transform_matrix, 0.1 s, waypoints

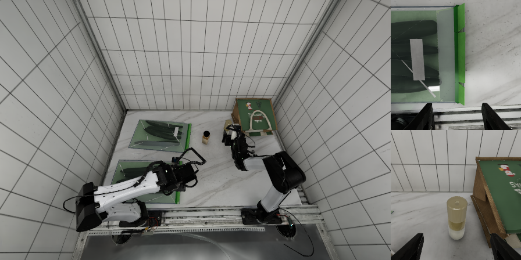R 444 -191 135, 98 1 -17, 1 -100 0, 80. L 132 133 128, 31 -2 -95, -4 -100 0, 59. Camera -137 67 909, 61 -4 -79, -2 -100 3
right matrix: 0.174 0.005 0.985 0.444 0.002 -1.000 0.005 -0.191 0.985 0.001 -0.174 0.135; gripper: 0.080
left matrix: 0.950 -0.039 0.310 0.132 -0.036 -0.999 -0.016 0.133 0.310 0.004 -0.951 0.128; gripper: 0.059

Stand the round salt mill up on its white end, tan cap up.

done
